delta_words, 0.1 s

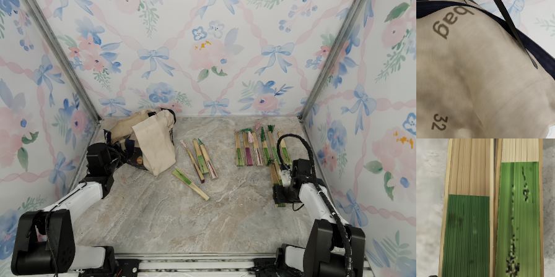R 308 837 372, -1 96 29, 100 -1 5, 67. L -374 710 544, -11 33 94, -47 -85 24, 7. Camera 889, 0 78 63, 100 0 0

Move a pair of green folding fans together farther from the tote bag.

R right 28 up 7 near 16 tipaway 3 cw 1 close 40 L right 0 tipaway 0 close 7
